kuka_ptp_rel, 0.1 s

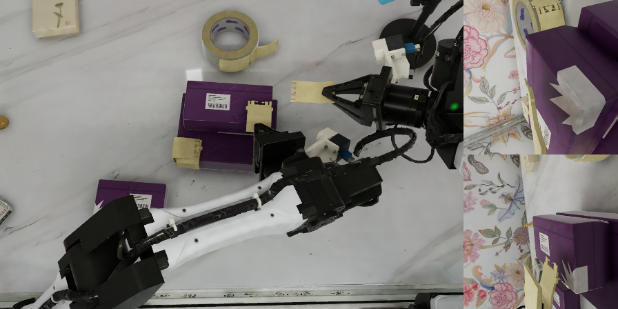R joints -1 86 49 -5 -60 51, 352 -160 172, 37 87 -33, -11 -31 -94, 2. L joints -68 127 106 -65 -63 15, 304 -49 143, 84 31 -44, -47 3 -88, 2. Camera -1 5 851, 35 -1 -94, -2 -100 0

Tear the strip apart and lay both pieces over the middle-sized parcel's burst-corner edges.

R: GRIP(0.0)
L: PTP_REL {A1 0.01, A2 0.11, A3 0.14, A4 -0.14, A5 0.05, A6 -0.13}
L: GRIP(0.0)
